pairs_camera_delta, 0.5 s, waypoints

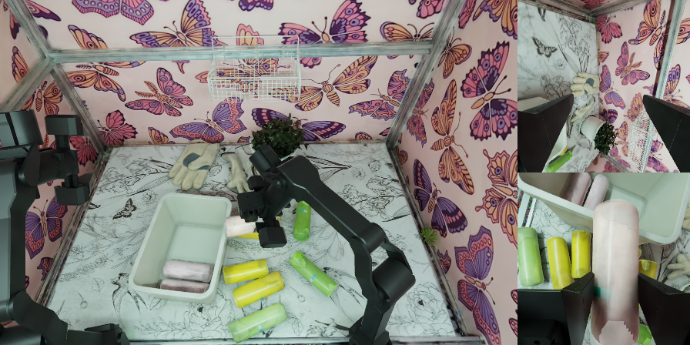R -9 131 789, -40 56 72, -19 -82 54, 38. L -393 -40 696, 1 -21 98, 1 -98 -21, 86. Camera 883, -1 -63 -77

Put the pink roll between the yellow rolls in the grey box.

R: position x=-61 y=-12 z=+0 rotation rx=-2.6 ry=+2.5 rz=+5.9 grip=-5 | L: position x=+0 y=+0 z=+0
